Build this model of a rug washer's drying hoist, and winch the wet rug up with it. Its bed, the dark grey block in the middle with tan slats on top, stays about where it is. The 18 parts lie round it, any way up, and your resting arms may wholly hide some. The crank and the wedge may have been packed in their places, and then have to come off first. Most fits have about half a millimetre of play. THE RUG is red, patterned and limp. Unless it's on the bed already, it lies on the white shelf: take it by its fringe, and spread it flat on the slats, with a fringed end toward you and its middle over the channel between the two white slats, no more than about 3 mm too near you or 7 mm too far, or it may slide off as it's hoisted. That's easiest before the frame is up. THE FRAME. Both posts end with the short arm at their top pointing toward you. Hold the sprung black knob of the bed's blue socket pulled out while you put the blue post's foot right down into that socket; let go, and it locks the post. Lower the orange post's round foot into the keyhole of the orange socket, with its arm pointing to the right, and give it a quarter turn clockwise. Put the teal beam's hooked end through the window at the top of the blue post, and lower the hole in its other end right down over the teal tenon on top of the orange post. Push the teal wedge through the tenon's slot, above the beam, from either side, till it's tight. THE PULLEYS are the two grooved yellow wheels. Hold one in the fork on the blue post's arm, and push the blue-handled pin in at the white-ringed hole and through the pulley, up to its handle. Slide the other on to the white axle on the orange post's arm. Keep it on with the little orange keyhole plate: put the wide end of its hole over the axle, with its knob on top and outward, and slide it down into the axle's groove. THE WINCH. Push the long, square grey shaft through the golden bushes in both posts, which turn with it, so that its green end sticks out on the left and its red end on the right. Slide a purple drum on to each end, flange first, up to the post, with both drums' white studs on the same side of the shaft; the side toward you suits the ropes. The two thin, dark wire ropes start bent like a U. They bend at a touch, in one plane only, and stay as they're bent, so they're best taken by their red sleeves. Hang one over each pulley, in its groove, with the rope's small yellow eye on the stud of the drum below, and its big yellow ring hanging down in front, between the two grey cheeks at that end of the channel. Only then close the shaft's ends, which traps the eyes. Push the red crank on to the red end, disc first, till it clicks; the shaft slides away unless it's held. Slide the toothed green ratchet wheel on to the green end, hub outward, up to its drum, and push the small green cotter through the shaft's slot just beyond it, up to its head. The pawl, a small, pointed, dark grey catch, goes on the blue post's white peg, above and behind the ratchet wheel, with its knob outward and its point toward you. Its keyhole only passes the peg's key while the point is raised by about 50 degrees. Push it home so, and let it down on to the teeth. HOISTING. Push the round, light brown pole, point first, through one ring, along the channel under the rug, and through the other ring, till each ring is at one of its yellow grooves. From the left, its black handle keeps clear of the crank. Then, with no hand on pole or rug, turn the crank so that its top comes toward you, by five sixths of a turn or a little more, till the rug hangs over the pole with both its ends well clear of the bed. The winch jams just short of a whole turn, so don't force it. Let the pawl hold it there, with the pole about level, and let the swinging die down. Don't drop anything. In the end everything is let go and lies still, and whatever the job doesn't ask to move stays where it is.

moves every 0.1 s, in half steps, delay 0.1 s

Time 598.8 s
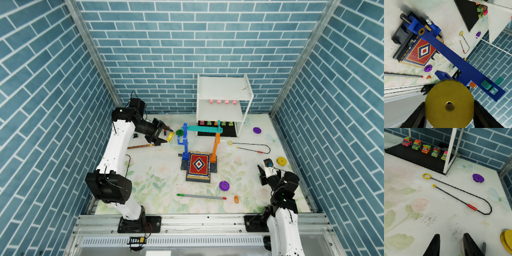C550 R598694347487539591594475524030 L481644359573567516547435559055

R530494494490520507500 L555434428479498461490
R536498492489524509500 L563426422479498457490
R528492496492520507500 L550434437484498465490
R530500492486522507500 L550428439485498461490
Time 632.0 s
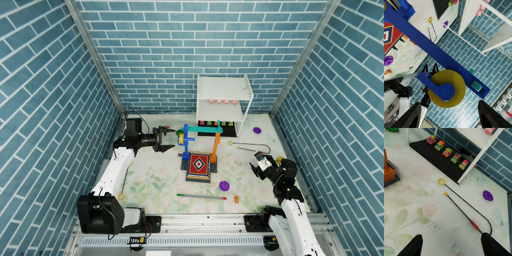C550 R590685351476548585580460545071 L485647359590531532505422563070

R561536506493522518500
R563534506495524518500
R561530508495522516500
R563532508495524516500
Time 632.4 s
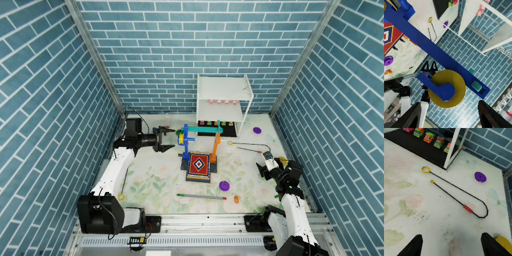C550 R602692352486551585589470533071 L485647359590531532505422563070

R567530510497524516500
R565528508497524516500
R567530508497526516500
R567528508497526516500
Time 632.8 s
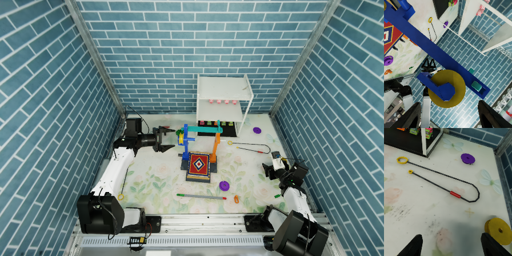C550 R613699353494555584596480520071 L485647359590531532505422563070

R567524510499526514500
R571522511497526514500
R573516515499526512500
R575510517499526510500
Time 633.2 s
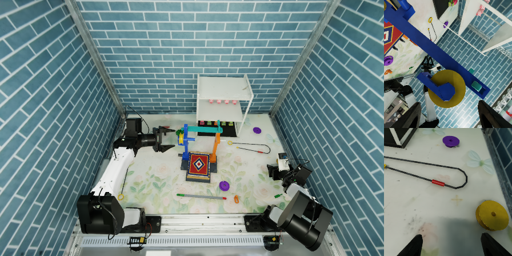C550 R623706353500559581599490507071 L485647359590531532505422563070

R557498514502520504500
R551498513502518502500
R547500509500518502500
R549504507498518504500
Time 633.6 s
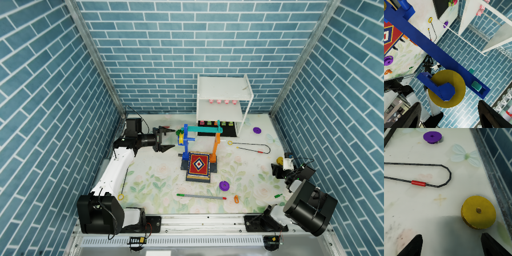C550 R631709355505560580600496497071 L485647359590531532505422563070

R544502505498516502500
R540500505498514500500
R534500504498512500500
R532502504498510500500
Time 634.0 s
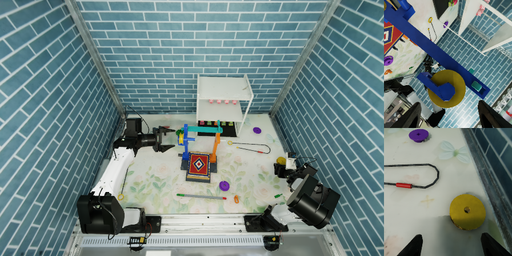C550 R635711356509561579600498490071 L485647359590531532505422563070

R532502502498510500500
R532502502498510502500
R528500502498510500500
R522496501498508500500
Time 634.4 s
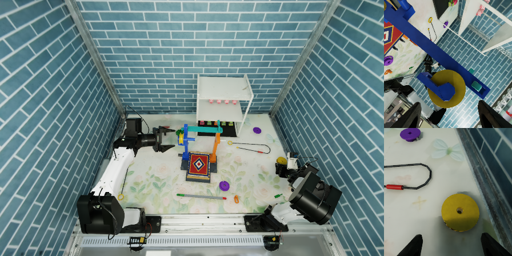C550 R638712356510562578599500487071 L485647359590531532505422563070

R516496499
R514496499
R512496499
R512496499
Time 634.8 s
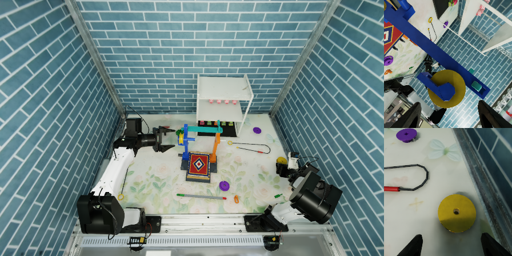C550 R639712356511562578599501485071 L485647359590531532505422563070

R510498499
R506500498
R500504496
R498504496
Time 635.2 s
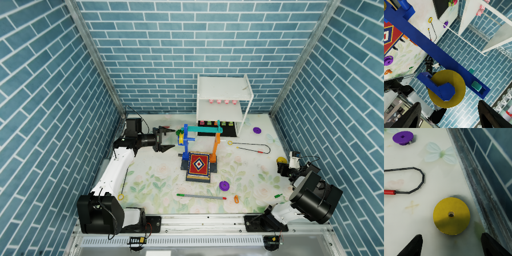C550 R641711357513562578599499484071 L485647359590531532505422563070

R498504496
hold
hold
hold
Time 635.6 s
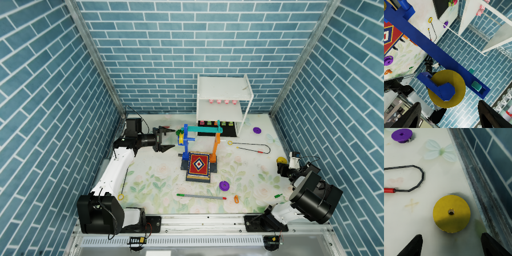C550 R641712356513563577599500483071 L485647359590531532505422563070

hold
R501510516502498498500
R504520528
R508524536
R509512540506498496500
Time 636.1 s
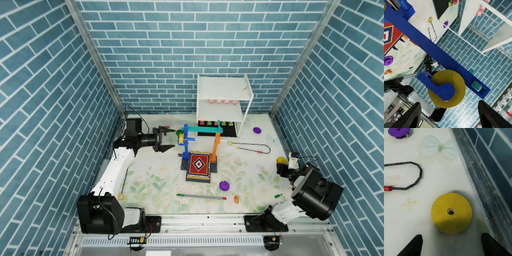C550 R641715357512564576599501483071 L485647359590531532505422563070

R511498537508500493500
R510496533508500493500
R508498530508500493500
R506502526506500496500
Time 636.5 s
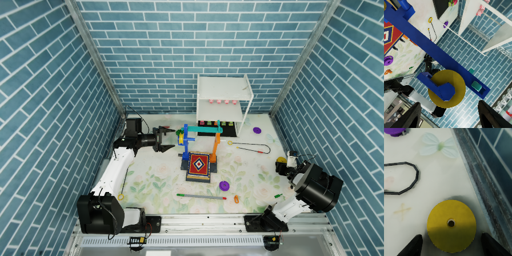C550 R642718361512564576599500484071 L485647359590531532505422563070

R504502526506500498500
R504500528506500498500
R504502524
R501500516
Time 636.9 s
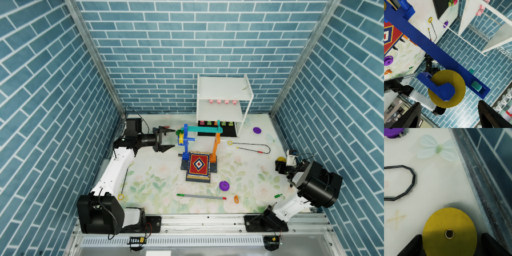C550 R643718363513563577599500484071 L485647359590531532505422563070

R499500510
R496500506
R496500506
R496502506
R496500506
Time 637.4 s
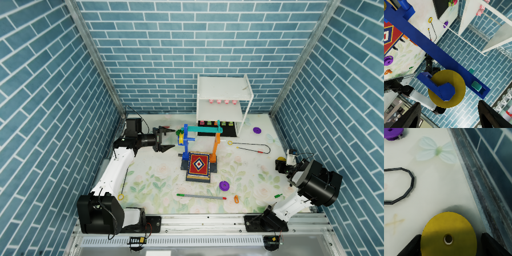C550 R643719364513562577599500484071 L485647359590531532505422563070

R498502504
hold
hold
hold
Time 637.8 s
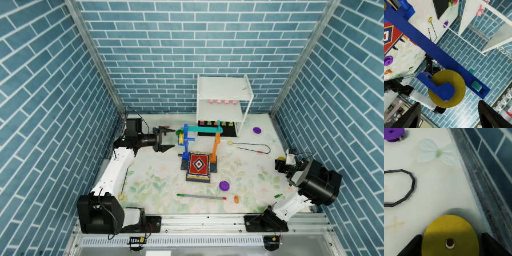C550 R643718365513561578599499484071 L485647359590531532505422563070

hold
R498502498498500500460
R498502498498500500460
R498502498498500500460
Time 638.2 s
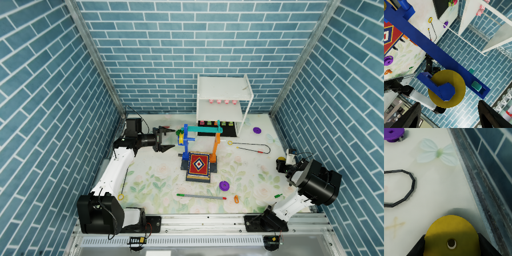C550 R643718365513561578599499484056 L485647359590531532505422563070

R498502498498500500460
R498502498498500500460
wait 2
R498488498
R498474498
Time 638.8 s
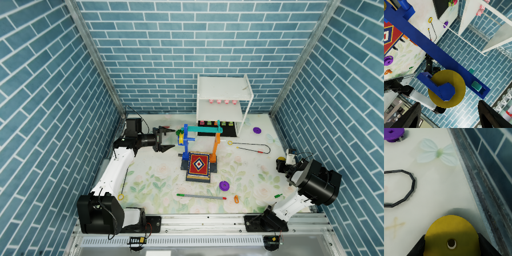C550 R643718365513561578599499484055 L485647359590531532505422563070

R498448498
R502424500
R504432506
R504458504
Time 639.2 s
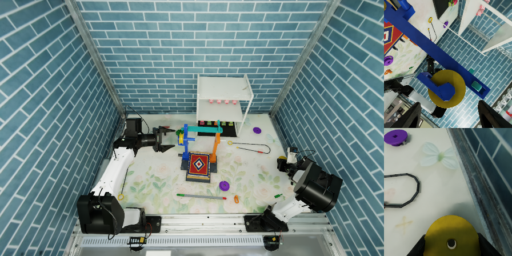C550 R643712365514563577599499483055 L485647359590531532505422563070

R500488498
R498496498
R502490502
R504486504
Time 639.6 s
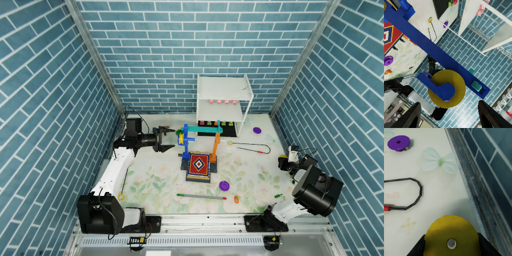C550 R642711364513564576599500483055 L485647359590531532505422563070

R504486506
R504486506506498498490
R502486506506498498490
R502486506506498498490
R502486506
R502490506
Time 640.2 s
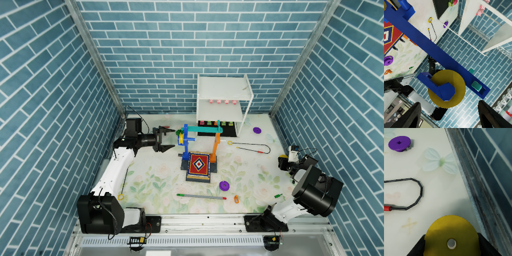C550 R642710364513563576599500484055 L485647359590531532505422563070

R502492504
R502496502
hold
hold
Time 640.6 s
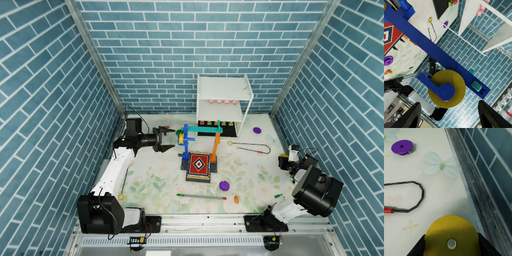C550 R642709365512562578599500484055 L485647359590531532505422563070

hold
hold
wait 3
R474486496501498512490
R445472494504496526490
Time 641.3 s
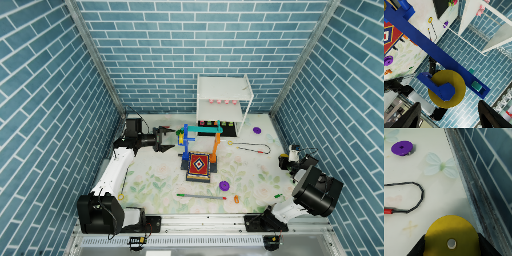C550 R642708365513561578599499484055 L485647359590531532505422563070

R437472494504496530490
R421478489501496540490
R407490486497494548490
R413500482495496546490
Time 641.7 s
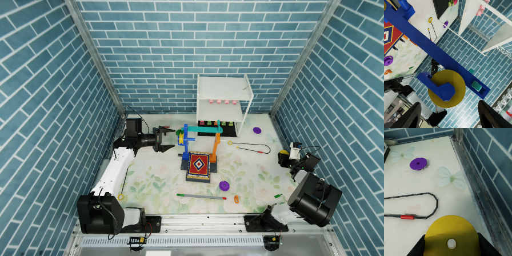C550 R636699366507556582599508487055 L485647359590531532505422563070

R408498480495496548490
R404500476494494553490
R414504478491494549490
R412498480493494549490
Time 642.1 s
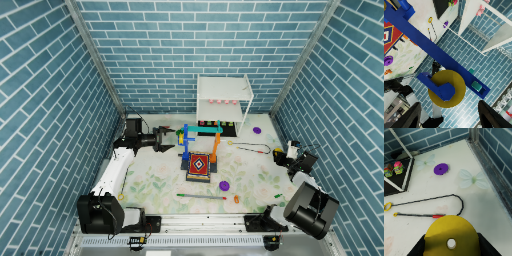C550 R625693366494553585596525491055 L485647359590531532505422563070

R408498480493496551490
R414502480493496547490
R414496480493496549490
R414494480491496551490
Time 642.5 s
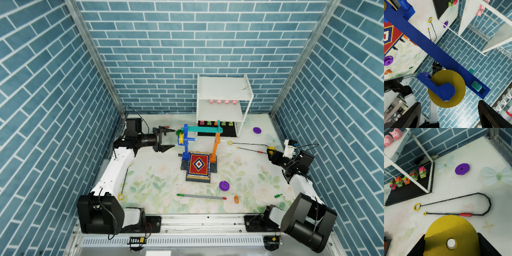C550 R613688365483547586591542495055 L485647359590531532505422563070

R423498481491496547490
R421494481491496547490
R419494483491496549490
R427498485493496543490
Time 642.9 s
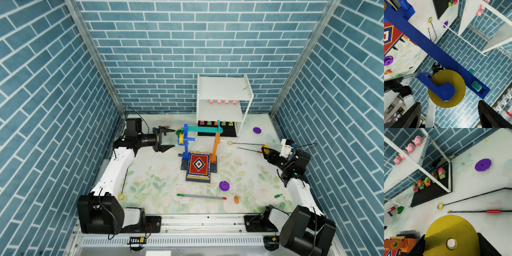C550 R602682364471541587582558500055 L485647359590531532505422563070

R429490487495496544490
R429484489497498546490
R435484492497498540490
R433478492499498540490
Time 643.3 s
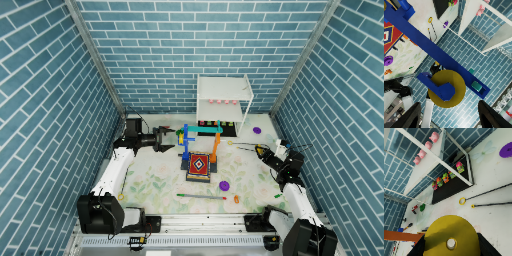C550 R589678362460533585569572504055 L485647359590531532505422563070

R436474496499502542490
R444482496496504536490
R446478498499504538490
R446474502499506540490
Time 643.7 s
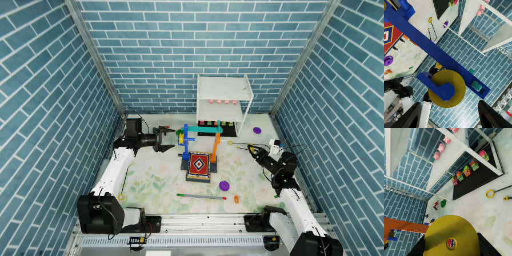C550 R577672360450523584555583509055 L485647359590531532505422563070

R452482501498506536490
R452476503499508538490
R450468503501510540490
R454472503500508536490
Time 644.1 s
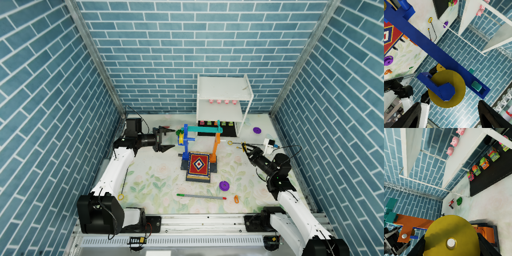C550 R566667359444514582539591512055 L485647359590531532505422563070

R456470505503510538490
R462474509503512538490
R460478507500510536490
R480484507500512526490
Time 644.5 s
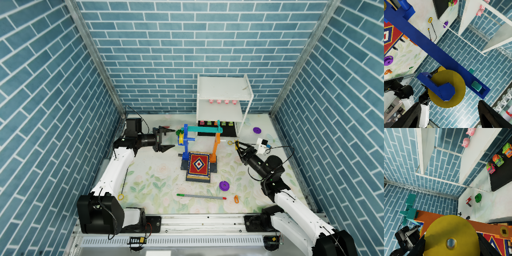C550 R555661358441502580523596515055 L485647359590531532505422563070

R489484509502512524490
R489488509501512522490
R482494507499508520490
R486496505499508516490
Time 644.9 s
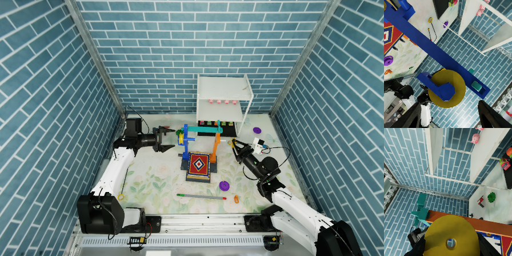C550 R550657358441494581513598516055 L485647359590531532505422563070

R492496507499508514490
R492498507499508512490
R490500507497506512490
R490498505499506512490
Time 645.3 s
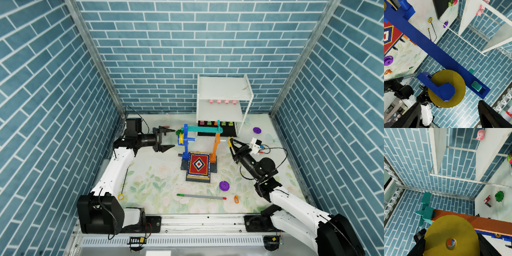C550 R547655358442490581507598517055 L485647359590531532505422563070

R490496505499506512490
R496498504499506510490
R500500506498506506490
R505504508498506504490
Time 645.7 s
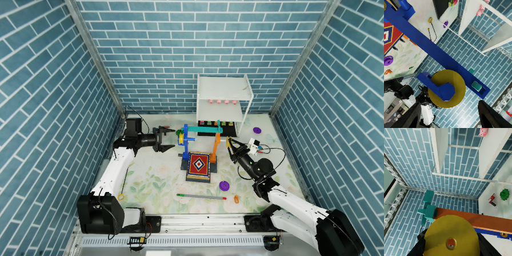C550 R545654358442488581504598518055 L485647359590531532505422563070

R502506506498506504490
R502506506496506502490
R502508506496506502490
R502508504
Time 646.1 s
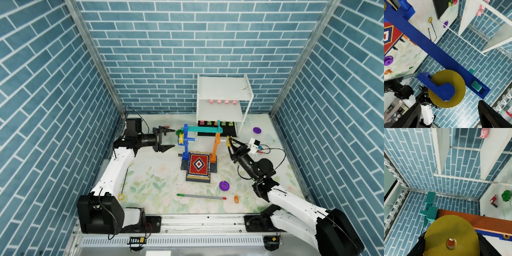C550 R545653358444487581503598518055 L485647359590531532505422563070

R500508504
R500506502
hold
hold
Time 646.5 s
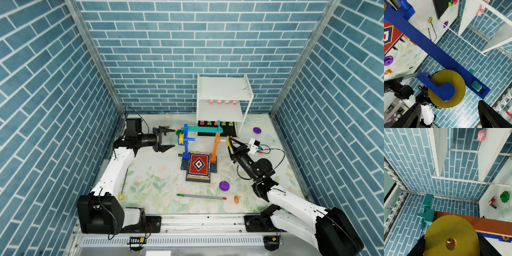C550 R545654359445488583502599516055 L485647359590531532505422563070

hold
R494500498
R488502499
R488500499
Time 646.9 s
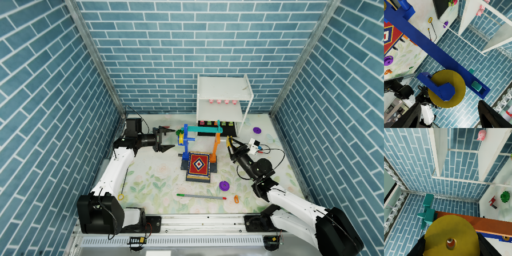C550 R545654359445487583502599516055 L485647359590531532505422563070

R488500501
R488494503
R488494503
R486492505
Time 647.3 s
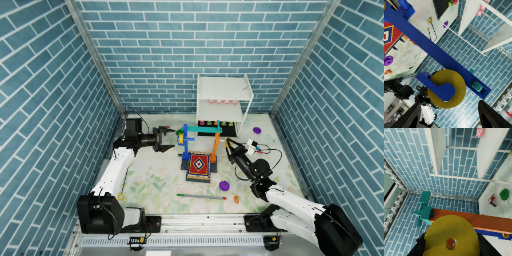C550 R543655358445488583502599515055 L485647359590531532505422563070

R484488503
R484490503
R478490501
R472490500504494498490
